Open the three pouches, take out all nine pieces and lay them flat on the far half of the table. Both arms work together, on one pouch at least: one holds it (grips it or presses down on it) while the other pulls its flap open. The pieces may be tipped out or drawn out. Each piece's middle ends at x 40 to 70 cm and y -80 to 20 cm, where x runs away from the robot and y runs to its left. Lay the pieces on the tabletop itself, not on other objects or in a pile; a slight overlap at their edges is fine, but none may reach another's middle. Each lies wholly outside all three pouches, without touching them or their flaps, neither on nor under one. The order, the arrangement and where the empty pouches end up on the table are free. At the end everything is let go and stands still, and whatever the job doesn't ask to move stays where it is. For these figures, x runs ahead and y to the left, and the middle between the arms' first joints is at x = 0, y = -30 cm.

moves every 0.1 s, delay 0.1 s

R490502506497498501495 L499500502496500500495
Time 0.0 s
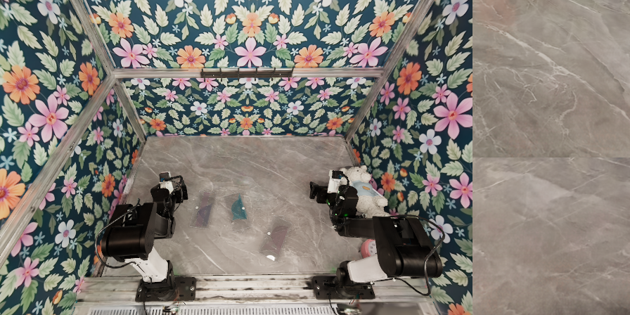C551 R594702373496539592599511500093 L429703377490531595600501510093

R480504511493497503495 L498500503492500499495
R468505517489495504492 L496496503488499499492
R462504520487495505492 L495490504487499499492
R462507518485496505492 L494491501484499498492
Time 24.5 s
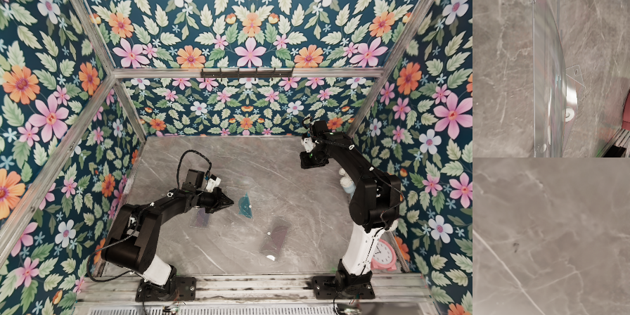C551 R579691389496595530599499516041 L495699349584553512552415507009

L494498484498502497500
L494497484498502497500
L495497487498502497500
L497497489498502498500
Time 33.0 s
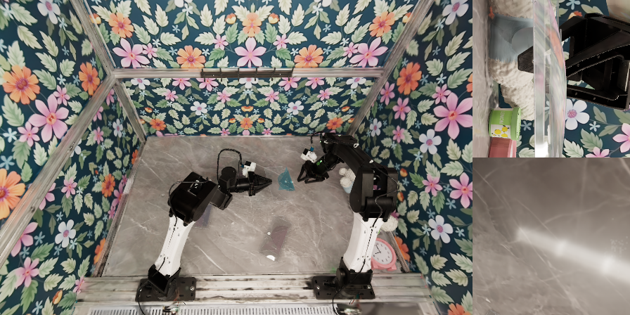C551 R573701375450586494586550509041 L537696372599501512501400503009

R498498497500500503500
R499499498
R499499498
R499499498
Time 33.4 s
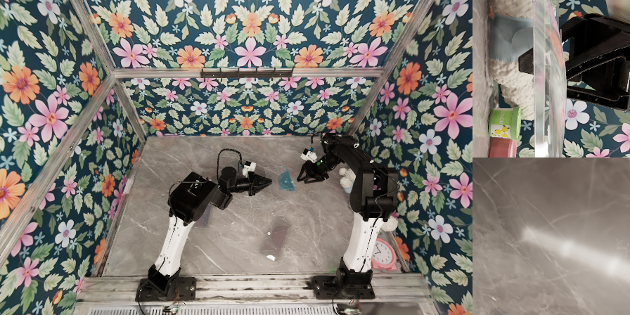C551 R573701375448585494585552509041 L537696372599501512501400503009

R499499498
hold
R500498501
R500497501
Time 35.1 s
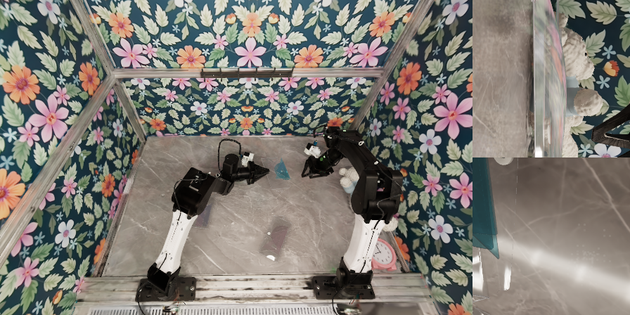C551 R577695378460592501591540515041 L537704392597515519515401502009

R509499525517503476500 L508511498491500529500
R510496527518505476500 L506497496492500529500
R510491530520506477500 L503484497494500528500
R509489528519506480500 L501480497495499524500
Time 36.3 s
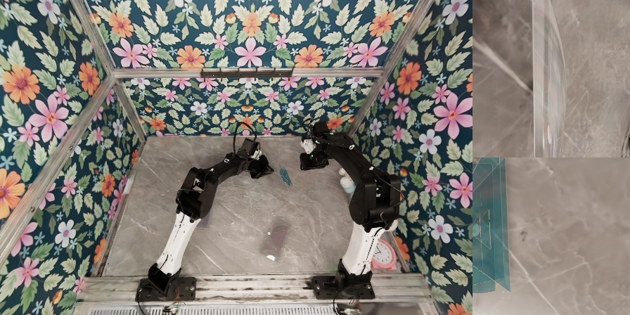C551 R579693388494596527598501517041 L542706392579560514558420512009

R501496504502501498500 L464480490
R501498502 L456474491500500497500
R501498502 L455470491501500494500
R500498502 L460469489501501493500
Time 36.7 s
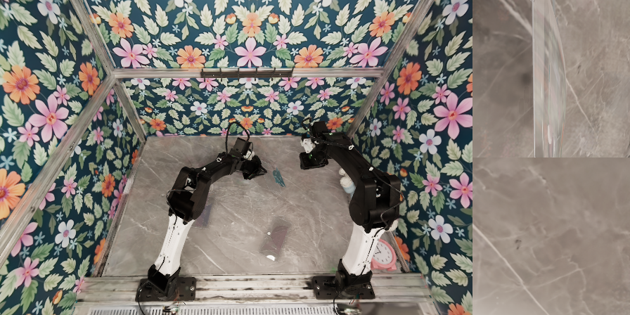C551 R579692389496596529599499516041 L531704390577562515560421514009

R500498501 L468473479502503493500
R500498502 L473478471503504493500
R500498501 L474483463502505493500
L476485463503505494500
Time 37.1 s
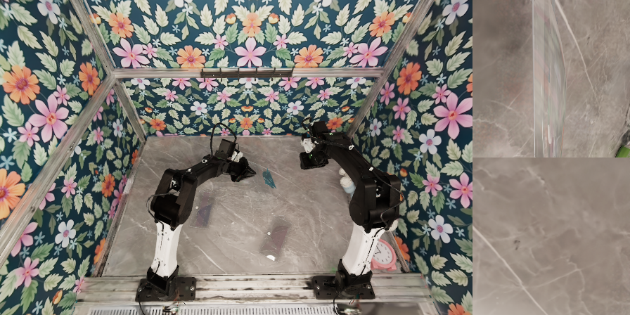C551 R579692389497596529599499516041 L519700383579559515557419515009

L476486464503504494500
L477488464503504494500
L484488473503503494500
L484490473503503494500
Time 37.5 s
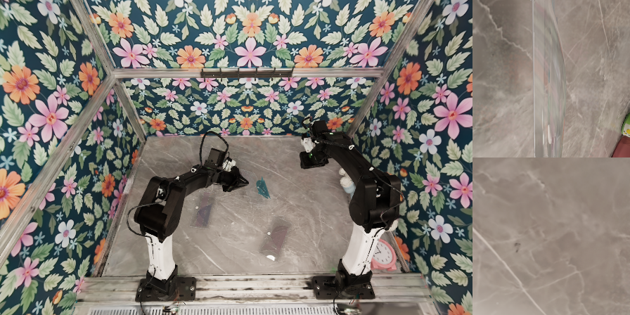C551 R579691389496595530599499516041 L511699371581557513556418514009

L482491471503503495500
L477493463502504495500
L482491472502503495500
L483491472502504495500
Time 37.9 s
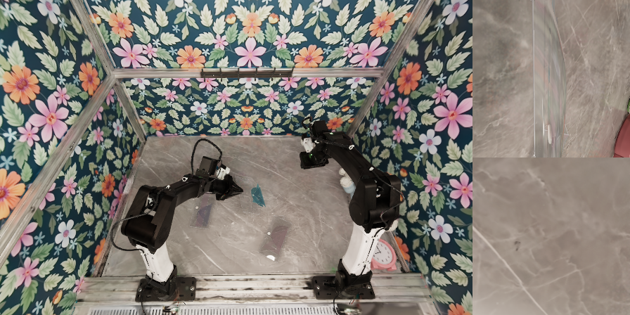C551 R579691389497596529599499516041 L504699362582556512554417512009

L484493472502504495500
L482495468501504496500
L484495471501503496500
L489495477500503496500
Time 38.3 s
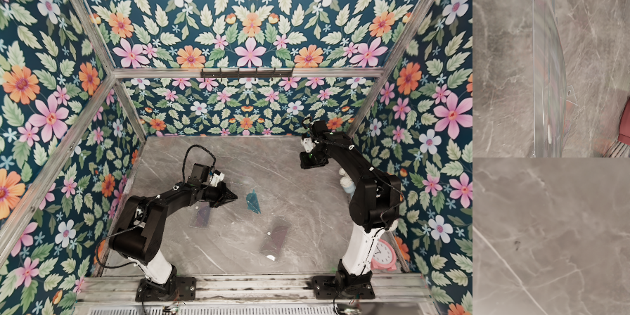C551 R579691389497596529599499516041 L499698354583554512553416509009

L491496480499503496500
L492498482498503497500
L492498482498502497500
L493498482497502497500
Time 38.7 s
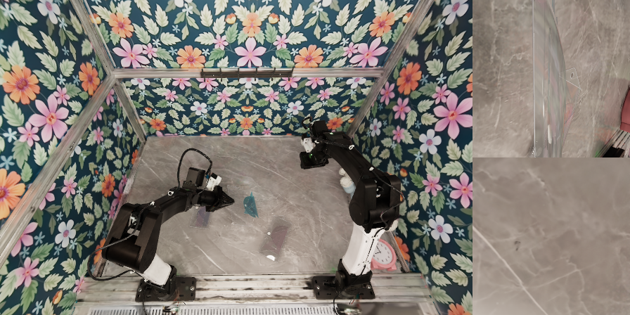C551 R579691389497596529599499516041 L496698350584553512552415507009

L493498483497502497500
L494498484497502497500
L494498484497502497500
L495498485497502497500
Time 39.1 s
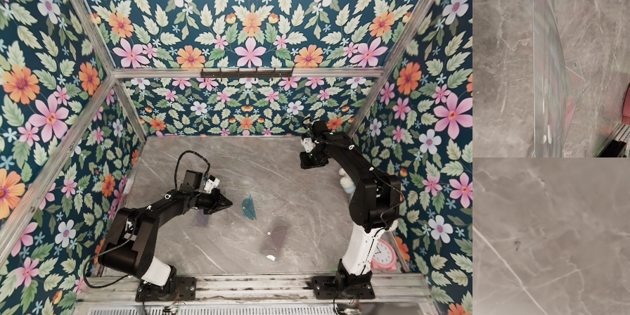C551 R579691389497596529599499516041 L494698347584552512552415506009

L496498488497502497500
L498498490497501498500
L498498491497501498500
L499498491497501498500
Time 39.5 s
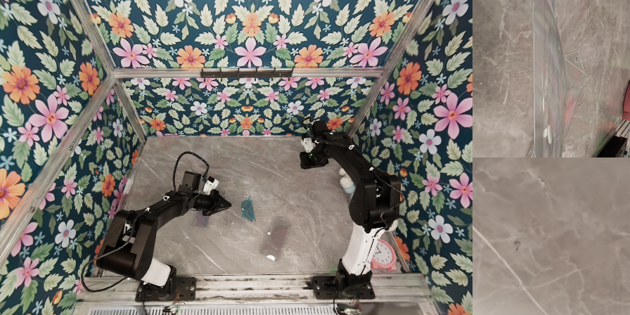C551 R579691389497596529599499516041 L493698346585552512552415506009

L499498491497501498500
L499499493497501498500
L499499495498501498500
L500499497
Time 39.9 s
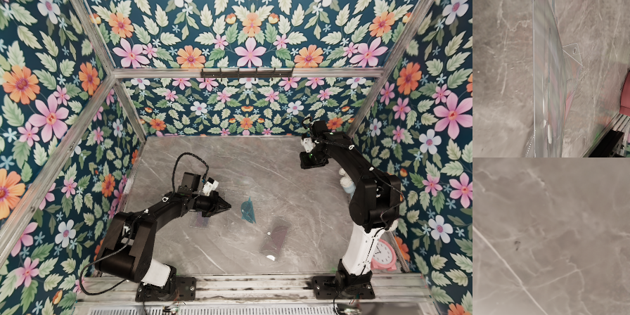C551 R579691389497596529599499516041 L493698344585551510551414507009

hold
hold
hold
hold
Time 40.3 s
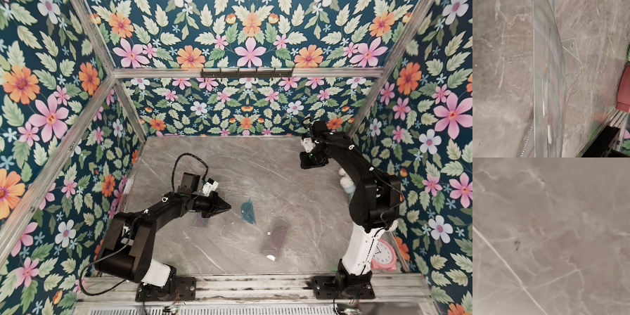C551 R579691389497596529599499516041 L493697343586550509550414508009

hold
L509501511500499500500
L519501521500499499500
L528502532500498498500
L533501541501497497500
L534500546503496497500
L526498539503495498500
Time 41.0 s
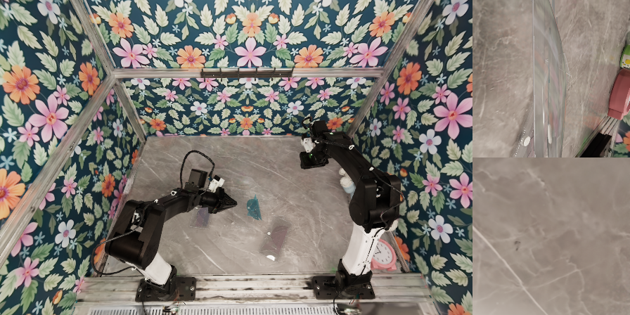C551 R579691389497596529599499516041 L500699349587548507548413509009

L527498540503495498500
L529499540503495498500
L533501545503495498500
L527503537502496499500
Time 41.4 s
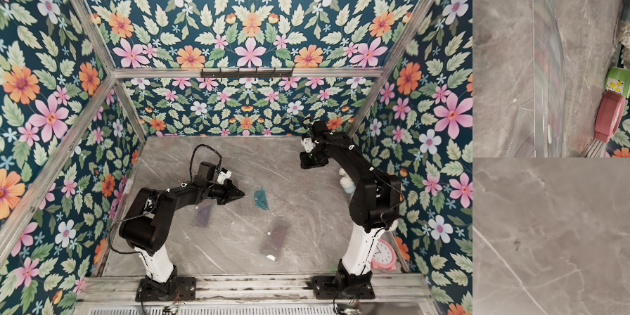C551 R579691389497596529599499516041 L508699359588546509545411509009

L527502537502495498500
L529502539502495498500
L534503543502495498500
L528503536502496498500
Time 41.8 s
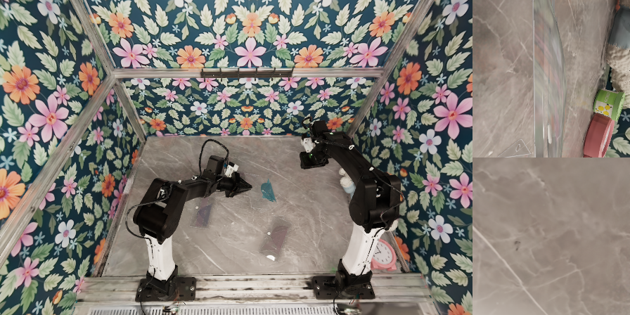C551 R579691389497596529599499516041 L516699369589544511543410509009

L528503536502495498500
L529504537501495498500
L534505542502495498500
L528505534502496498500
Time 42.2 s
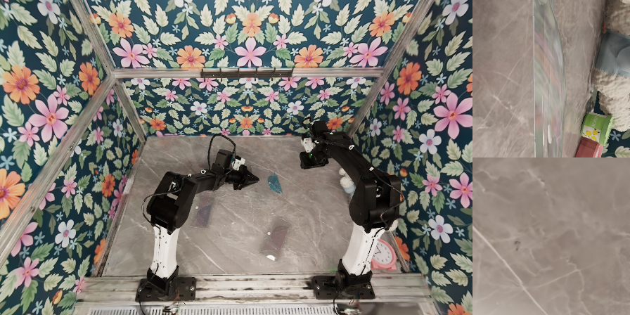C551 R579691389497596529599499516041 L524700378590541512540409509009

L529506532501495500500
L531507531500495502500
L535507532500495503500
L525511522499496504500
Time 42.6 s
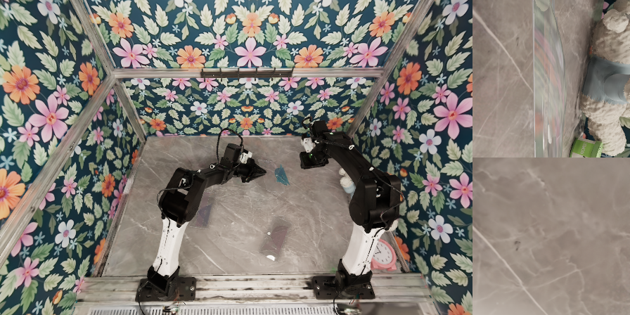C551 R579691389497596529599499516041 L533699387591539514539408507009

L521515514496496508500
L518517511495496511500
L520516511496496513500
L518518507497497513500
